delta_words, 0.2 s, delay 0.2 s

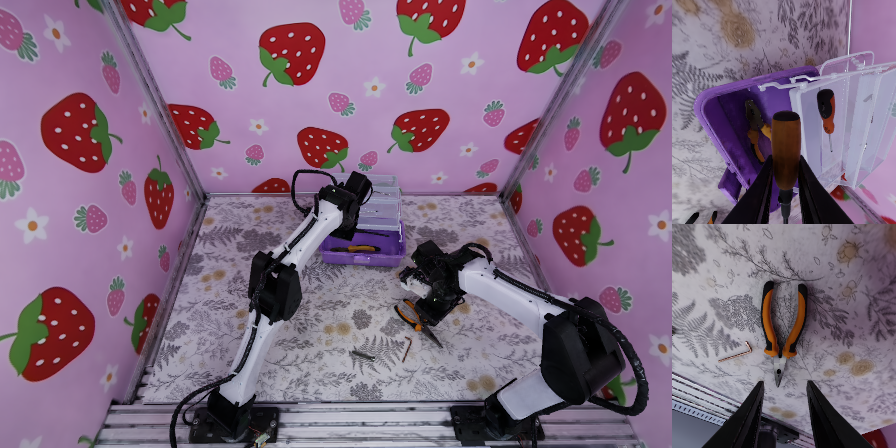R 242 804 350, -2 100 -1, 76 3 65, 45. L 23 751 606, 4 90 43, 25 -42 87, 24. Camera 880, 0 77 64, 100 1 0

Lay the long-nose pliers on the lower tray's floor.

R right 4 up 5 near 14 tipaway 2 cw 2 tipright 1 open 1 L up 4 tipaway 0 close 24
